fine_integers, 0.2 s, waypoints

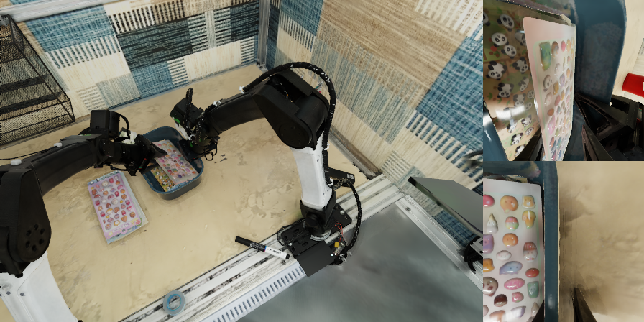R 389 -99 22, 38 21 -90, 14 -98 -17, 21. L 392 -4 68, 12 -67 -73, 12 -72 68, 36. Camera -136 7 701, 51 -28 -81, -49 -87 0
38950,-9902,2211,-28811,-1522,-5908,2078,39152,-357,6775,23849,1976,872,3646

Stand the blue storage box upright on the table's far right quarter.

38570,-9070,2420,-28850,-1499,-5831,0,38445,-498,6486,23727,1882,570,3598
